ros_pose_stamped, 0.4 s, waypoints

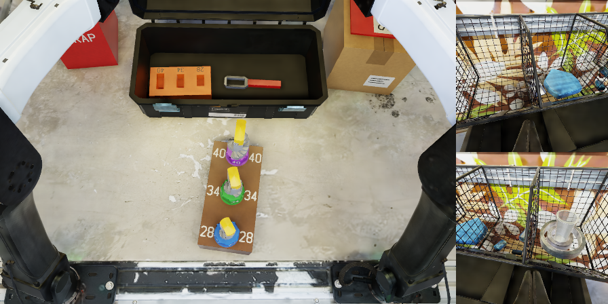R 584 -141 333, 94 18 -29, 19 -98 0, 0. L 587 114 328, 94 -22 -25, -23 -97 1, 0. Camera 4 9 721, 35 -2 -94, -1 -100 2
right_pose: {position: {x: 0.5840, y: -0.1411, z: 0.3330}, orientation: {x: -0.801, y: -0.077, z: -0.591, w: 0.055}}
right_gripper: {position: 0.0000}
left_pose: {position: {x: 0.5868, y: 0.1136, z: 0.3279}, orientation: {x: 0.787, y: -0.088, z: 0.607, w: 0.074}}
left_gripper: {position: 0.0000}

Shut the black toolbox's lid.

right_pose: {position: {x: 0.5878, y: -0.1388, z: 0.3065}, orientation: {x: -0.805, y: -0.079, z: -0.586, w: 0.055}}
left_pose: {position: {x: 0.5908, y: 0.1137, z: 0.3078}, orientation: {x: 0.786, y: -0.088, z: 0.608, w: 0.075}}
